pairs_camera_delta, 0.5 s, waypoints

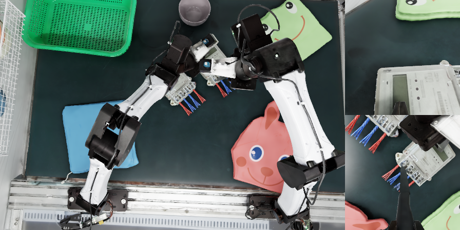R 175 -119 751, -10 -3 99, 9 -100 -2, 18. L 115 -210 913, 69 -37 62, 54 83 -10, 0. Camera 940, 0 -13 -99

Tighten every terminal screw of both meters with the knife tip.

R: position x=+0 y=-2 z=-5 rotation rx=+1.0 ry=-0.1 rz=+0.0 grip=-18 | L: position x=-3 y=+6 z=+9 rotation rx=-1.5 ry=-0.9 rz=+0.5
